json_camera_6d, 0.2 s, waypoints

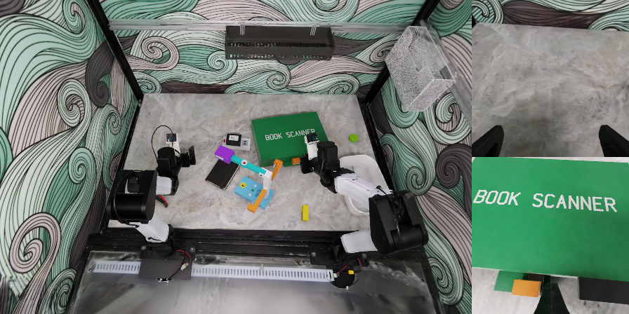R 280 -2 1011, -17 -30 94, 97 -21 11, 0. L -229 -35 1049, 6 -56 82, 100 -1 -9, 92. Camera 956, -1 -51 -86
{"right": {"position": [0.280, -0.002, 1.011], "rotation": [-0.160, -0.932, -0.325, 0.972, -0.207, 0.114], "gripper": 0.000}, "left": {"position": [-0.229, -0.035, 1.049], "rotation": [-0.060, -0.826, -0.561, 0.996, -0.014, -0.086], "gripper": 0.092}}

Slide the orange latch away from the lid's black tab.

{"right": {"position": [0.280, -0.001, 1.012], "rotation": [-0.162, -0.934, -0.320, 0.972, -0.207, 0.113], "gripper": 0.000}, "left": {"position": [-0.229, -0.035, 1.049], "rotation": [-0.060, -0.826, -0.561, 0.996, -0.014, -0.086], "gripper": 0.092}}
